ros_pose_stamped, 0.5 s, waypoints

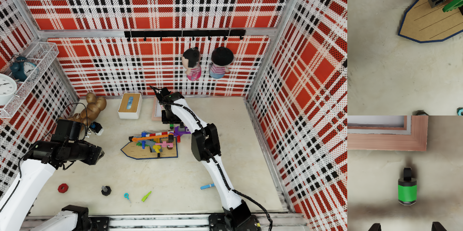R 489 -55 74, 25 2 -97, 0 -100 -2, 44. L 235 248 208, 45 -18 -88, -40 -92 -2, 43. Camera -133 -64 879, 64 0 -77, -1 -100 -1
right_pose: {position: {x: 0.4894, y: -0.0554, z: 0.0742}, orientation: {x: -0.992, y: 0.000, z: -0.128, w: 0.010}}
right_gripper: {position: 0.0439}
left_pose: {position: {x: 0.2347, y: 0.2483, z: 0.2079}, orientation: {x: 0.948, y: -0.200, z: 0.245, w: 0.042}}
left_gripper: {position: 0.0426}

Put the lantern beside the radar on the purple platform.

right_pose: {position: {x: 0.4898, y: -0.0559, z: 0.0749}, orientation: {x: -0.992, y: 0.000, z: -0.129, w: 0.010}}
right_gripper: {position: 0.0440}
left_pose: {position: {x: 0.2359, y: 0.2429, z: 0.2146}, orientation: {x: 0.943, y: -0.214, z: 0.250, w: 0.056}}
left_gripper: {position: 0.0424}
